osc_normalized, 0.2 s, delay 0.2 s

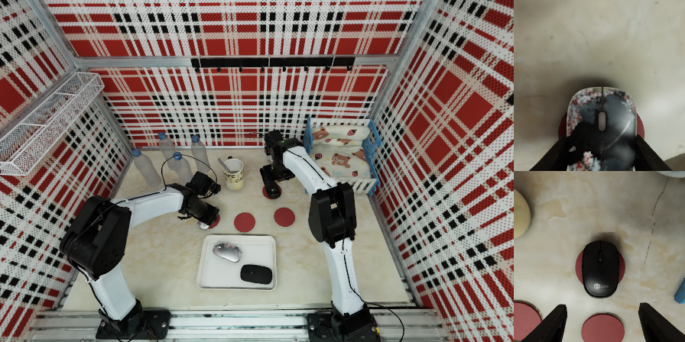R 477 -121 101, 24 8 -97, 32 -95 0, 64. L 354 141 24, 22 -13 -97, -47 -88 1, 53. Camera -49 -60 796, 64 1 -77, 1 -100 0

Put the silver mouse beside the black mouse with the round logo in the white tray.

[0.000, 0.000, 0.000, 0.000, 0.000, 0.000, -0.49, -0.080, 0.021, 0.112, 0.023, 0.070, -0.098, 0.70]
